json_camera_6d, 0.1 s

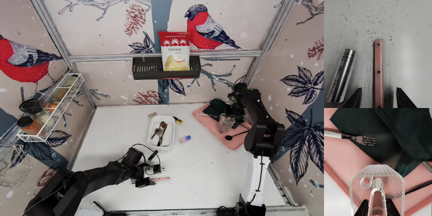R 420 51 895, 4 48 87, 100 4 -7, 21. L -48 367 746, 65 50 58, 6 72 -69, 46. Camera 817, -2 -70 -72
{"right": {"position": [0.420, 0.051, 0.895], "rotation": [0.071, -0.874, 0.480, 0.997, 0.045, -0.065], "gripper": 0.021}, "left": {"position": [-0.048, 0.367, 0.746], "rotation": [0.761, -0.483, -0.434, 0.062, 0.719, -0.692], "gripper": 0.046}}

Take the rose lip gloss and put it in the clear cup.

{"right": {"position": [0.423, 0.076, 0.916], "rotation": [0.064, -0.843, 0.535, 0.997, 0.036, -0.062], "gripper": 0.005}, "left": {"position": [-0.048, 0.374, 0.754], "rotation": [0.763, -0.493, -0.419, 0.072, 0.708, -0.703], "gripper": 0.046}}
